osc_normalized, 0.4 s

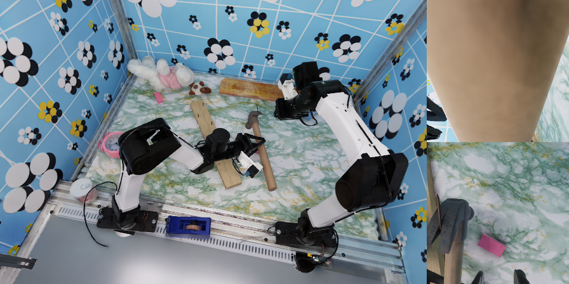R 354 -193 218, 41 22 -88, 26 -96 -12, 25. L 277 -136 139, 39 -91 -13, -3 13 -99, 35. Camera -193 13 851, 54 2 -84, 8 -100 2

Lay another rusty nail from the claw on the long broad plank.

[0.104, 0.185, 0.054, -0.010, 0.110, -0.026, 0.47, 0.002, -0.004, 0.012, -0.008, -0.009, 0.001, 0.73]
